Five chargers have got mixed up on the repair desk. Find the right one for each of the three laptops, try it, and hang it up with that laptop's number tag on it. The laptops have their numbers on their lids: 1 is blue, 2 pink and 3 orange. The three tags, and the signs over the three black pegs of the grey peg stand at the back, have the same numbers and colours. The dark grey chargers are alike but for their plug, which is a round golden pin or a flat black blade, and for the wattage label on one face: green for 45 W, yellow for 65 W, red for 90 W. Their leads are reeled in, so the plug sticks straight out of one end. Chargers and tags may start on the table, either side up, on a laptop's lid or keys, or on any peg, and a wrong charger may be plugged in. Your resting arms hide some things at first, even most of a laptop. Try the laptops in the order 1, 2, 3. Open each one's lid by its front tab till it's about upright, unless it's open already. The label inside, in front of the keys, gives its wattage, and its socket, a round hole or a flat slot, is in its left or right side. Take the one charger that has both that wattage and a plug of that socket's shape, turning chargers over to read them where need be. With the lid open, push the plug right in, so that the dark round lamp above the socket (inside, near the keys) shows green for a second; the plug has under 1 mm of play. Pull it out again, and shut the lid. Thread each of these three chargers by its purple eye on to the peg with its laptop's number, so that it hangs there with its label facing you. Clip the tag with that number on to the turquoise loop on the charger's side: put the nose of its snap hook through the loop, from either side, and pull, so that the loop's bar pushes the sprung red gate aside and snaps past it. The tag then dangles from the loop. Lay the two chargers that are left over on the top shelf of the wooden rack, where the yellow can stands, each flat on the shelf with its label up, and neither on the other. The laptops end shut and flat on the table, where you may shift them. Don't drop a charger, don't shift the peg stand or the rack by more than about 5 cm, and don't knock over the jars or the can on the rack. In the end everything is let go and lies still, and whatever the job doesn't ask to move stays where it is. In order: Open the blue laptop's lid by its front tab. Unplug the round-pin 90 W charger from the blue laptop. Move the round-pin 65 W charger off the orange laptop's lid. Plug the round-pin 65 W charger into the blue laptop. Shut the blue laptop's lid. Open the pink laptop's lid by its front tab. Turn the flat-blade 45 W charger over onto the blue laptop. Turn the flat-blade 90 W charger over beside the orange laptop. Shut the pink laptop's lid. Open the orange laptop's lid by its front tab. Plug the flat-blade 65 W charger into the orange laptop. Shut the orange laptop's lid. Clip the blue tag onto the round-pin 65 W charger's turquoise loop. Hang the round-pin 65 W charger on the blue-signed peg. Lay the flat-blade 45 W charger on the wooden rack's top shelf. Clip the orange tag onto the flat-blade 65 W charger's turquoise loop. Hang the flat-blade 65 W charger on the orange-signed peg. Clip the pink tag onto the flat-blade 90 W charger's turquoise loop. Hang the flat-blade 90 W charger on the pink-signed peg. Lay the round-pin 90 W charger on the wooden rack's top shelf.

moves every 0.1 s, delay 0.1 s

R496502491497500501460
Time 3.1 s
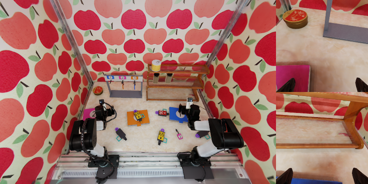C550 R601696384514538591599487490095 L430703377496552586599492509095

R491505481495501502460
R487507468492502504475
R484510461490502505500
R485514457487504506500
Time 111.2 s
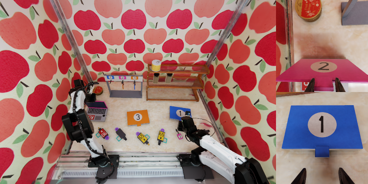C550 R587705346512571569599500483052 L406680382503591540600500493031

L509505503490500499490
L509505500492500498490
L510505497495500498490
L510505496496500498490
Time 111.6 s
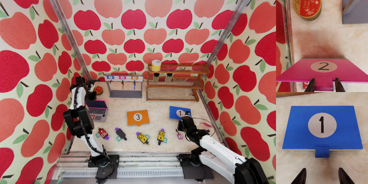C550 R587705346512571569599500483052 L406680384503594535600500493031

L510505496496500498490
L510505496496500498490
L508505496496500498490
L507505495496500498490
L507504495496500499490
L507505495497500498490
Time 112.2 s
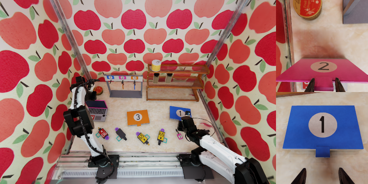C550 R587705346511571569599500484052 L406680384502594534600500494031

L507504496497500498490
L506505495497501498490
L505505496497501498490
L503504496
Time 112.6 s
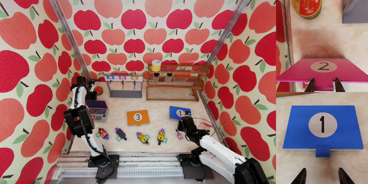C550 R587705346511571569599500484052 L407680384502594533600500494031

L502504497
L501504497
L501504497
L501503498
L501504498
L501503498
L501503497
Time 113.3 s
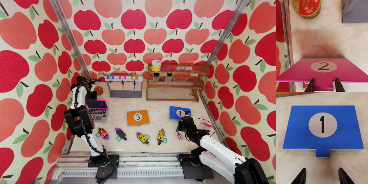C550 R587705346511571569599500484052 L407680384502595533600500494031

L501503497
L501503498
L501503498
L501503498
L501503498499500499523
L501503498499500499523
L500502499500500500515
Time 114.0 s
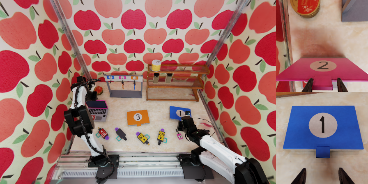C550 R587705346511571569599500484052 L408681383503595530600498494044

L498499505503499501500
L497498506504499501500
L497498506503499501500
L497498505503499501500
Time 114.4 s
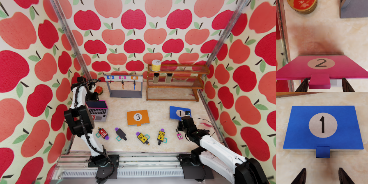C550 R587705346511571569599500484052 L409682382504596529600498493052

L498498504
L499499502
hold
hold
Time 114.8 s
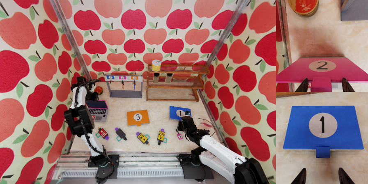C550 R587705346511571569599500484052 L408682383504595531600498493052

hold
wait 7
R503500497499504501500 L498487496
R506500494498507502500 L497474492
R512500488495515503500 L497463490
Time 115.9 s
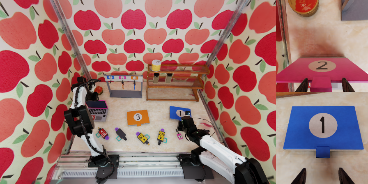C550 R587705346511571569599501483052 L408682383504595530600498493052

R519501482493521504500 L497453490
R523502478491525505500 L497464490
R526505474489527506500 L498479490
R527506471488528506500 L500492492
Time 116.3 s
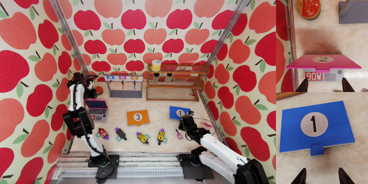C550 R590703343519576562593506465052 L408670381503595532600499494052

R526506470488529505500 L499496495
R525506469488528505500 L498495498
R525506468488528505500 L497496500
R526506468487528505500 L498497501
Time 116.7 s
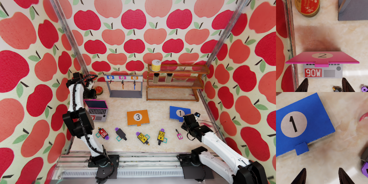C550 R596702339526581552582510444052 L408670380503595531600498494052

R523506467486527505500
R521506467486526506500
R517506468487524507500
R512507472489518505500
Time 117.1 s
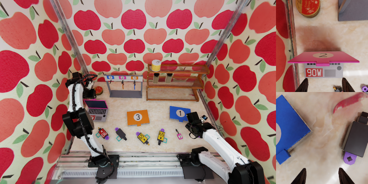C550 R604703332534588534561507421052 L408669380503595531600499493052

R509506475490515505500
R507505477491513504500
R508504479491513504500
R506504479491512504500
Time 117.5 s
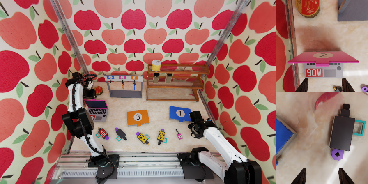C550 R607703329534590526551506414052 L408669380504595531600499493052

R505504481492509503500
R504504481492509503500
R504503481492509503500
R504503482493509503500
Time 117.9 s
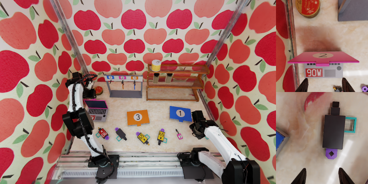C550 R609703327533592520543504410052 L408669380504595531600499493052

R503503484493506502500
R501504485494504501500
R499503487494502501500
R499503488495502501500
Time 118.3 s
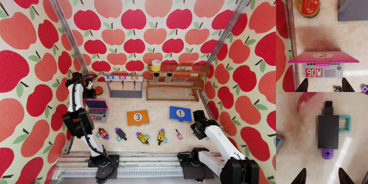C550 R610703325533593516538503408052 L408669380504595531600499493052

R499503488495502501500
R500503488495502501500
R500503490496502500500
R500502492497501500500
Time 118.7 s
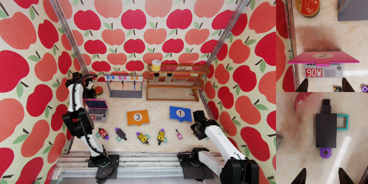C550 R610703323532594514537501407052 L408669380504595531600498493052

R500502495
R500501497
hold
hold
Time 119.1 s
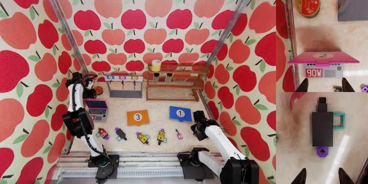C550 R610704323532594512536500407052 L408669380504595531600498493052

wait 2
R504510501
R507518501
R506518501
R505517504
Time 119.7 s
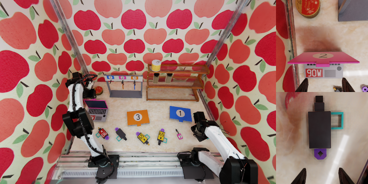C550 R611706321533594511535499406052 L408669380504595531600499493052

R505515508
R505516507
R505515507501498501500
R503513507
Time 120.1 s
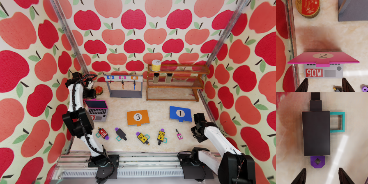C550 R612711322533594510534498406052 L408669380504595531600499493052

R503510506
R502509505
R502509505
R502511504
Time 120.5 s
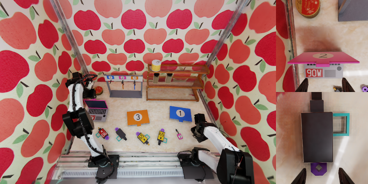C550 R613714323532594511534499406052 L408669380504595531600499493052

R502510504
R501507503
R500504504
R500503503
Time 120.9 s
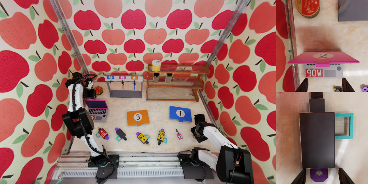C550 R614716323532594511535499406052 L408669380504595531600499493052

R500503501
R500503501
R500503500
hold
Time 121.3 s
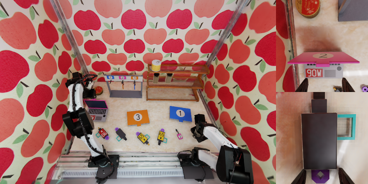C550 R614716324532594512535499406052 L408669380504595531600499493052

hold
hold
hold
hold
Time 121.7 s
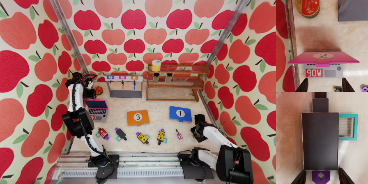C550 R614717324532594512536500407052 L408669380504595531600499493052

hold
R500500500500501500460
R500500500500501500460
R500500500500501500467
R500500499500501500475
